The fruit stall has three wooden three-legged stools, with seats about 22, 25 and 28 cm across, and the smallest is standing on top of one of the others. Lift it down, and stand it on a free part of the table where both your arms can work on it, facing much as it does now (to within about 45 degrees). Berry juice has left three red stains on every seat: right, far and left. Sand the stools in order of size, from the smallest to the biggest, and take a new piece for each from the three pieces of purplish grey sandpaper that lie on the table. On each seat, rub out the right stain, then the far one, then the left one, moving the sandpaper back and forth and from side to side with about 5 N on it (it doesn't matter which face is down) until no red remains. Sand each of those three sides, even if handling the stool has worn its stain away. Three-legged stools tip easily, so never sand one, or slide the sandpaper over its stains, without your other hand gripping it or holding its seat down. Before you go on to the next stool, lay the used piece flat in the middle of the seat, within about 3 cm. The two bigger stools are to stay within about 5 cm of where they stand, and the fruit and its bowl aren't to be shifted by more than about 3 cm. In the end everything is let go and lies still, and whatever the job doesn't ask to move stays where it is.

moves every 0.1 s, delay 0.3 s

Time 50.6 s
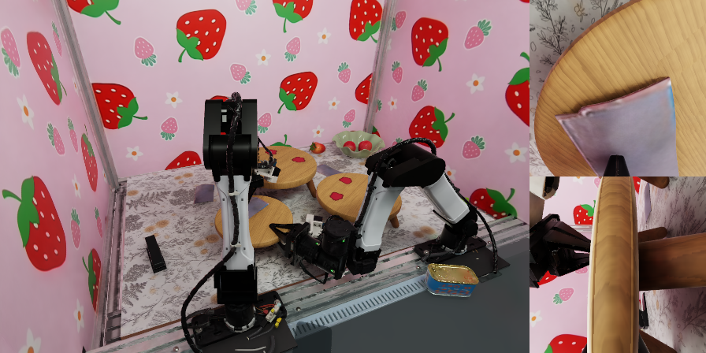C530 R504631408423498563499600501019 L485627428499600490557492418000

R501505498499498498490 L490504515503501503500
R501505498499498498490 L491504514503501503500
R501505498499498498490 L491504514503501503500
R501505498499498498490 L500500500500500500500
R501505498499498498490
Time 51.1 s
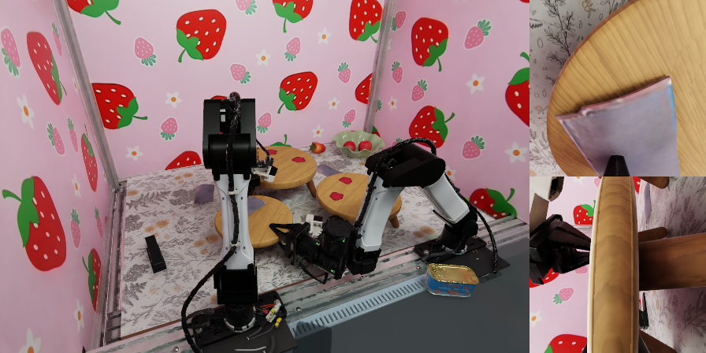C530 R504631408423498563499600501019 L483627429500600490556492418000

R501505498499498498490
R501505498499498498490
R501505498499498498490
R501505498499498498490
R501505498499498498490
R501505498499498498490
R501505498499498498490
R501505498499498498490
R501505498499498498490
R501505498499498498490
R501505498499498498490 L501502515502500501500
R501505498499498498490 L503504530504500502500
R501505498499498498490 L504504534505501502500
R501505498499498498490 L498504540509500503500
R501505498499498498490 L492503543512499503500
R501505498499498498490 L500503526508499501500
R501505498499498498490 L511504509504500499500
